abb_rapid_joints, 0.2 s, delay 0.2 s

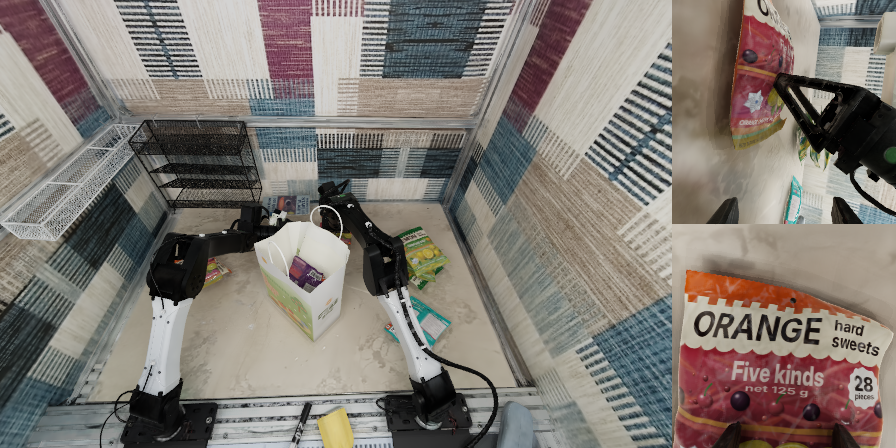R joints 23 153 146 -58 11 23, 572 -107 45, 44 -3 -90, -7 -100 0, 49. L joints -15 137 94 9 57 -60, 514 20 79, 21 -93 -31, 7 -30 95, 51. Camera -109 -69 807, 68 -3 -73, -4 -100 1
T_ROB_R: MoveAbsJ [22.8,152.8,145.7,-58.0,11.5,23.1], vmax, fine, tool0;
T_ROB_R: g_MoveTo 49.3;
T_ROB_L: MoveAbsJ [-15.1,137.0,93.9,9.3,56.8,-59.9], vmax, fine, tool0;
T_ROB_L: g_MoveTo 50.9;

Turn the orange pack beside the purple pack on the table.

T_ROB_R: MoveAbsJ [22.8,152.7,144.7,-56.9,11.4,23.2], vmax, fine, tool0;
T_ROB_R: g_MoveTo 49.9;
T_ROB_L: g_MoveTo 51.8;
